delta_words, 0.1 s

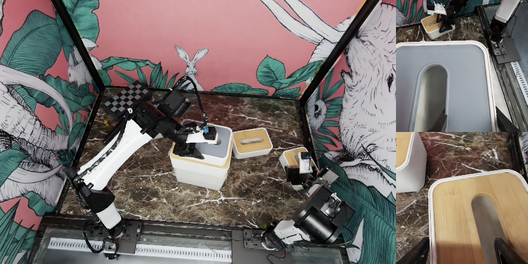R 467 936 370, -5 64 76, 100 -1 6, 74. L 30 655 317, 68 71 -15, -23 1 -97, 46. Camera 988, 2 86 51, 100 -3 0

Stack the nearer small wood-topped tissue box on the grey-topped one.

R left 2 down 2 ccw 1 close 42 L down 4 tipleft 1 open 14
